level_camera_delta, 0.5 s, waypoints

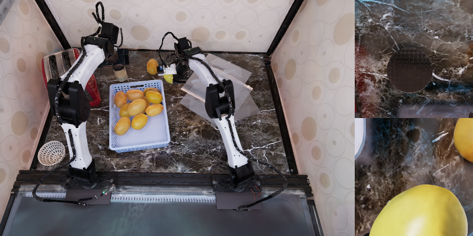R -5 881 702, -38 90 23, -14 -30 94, 65. L -272 769 693, -7 87 48, 99 1 14, 94. Camera 940, 1 89 46, 100 -2 0

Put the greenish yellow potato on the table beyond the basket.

R493508505503499504460 L500503501499500500501
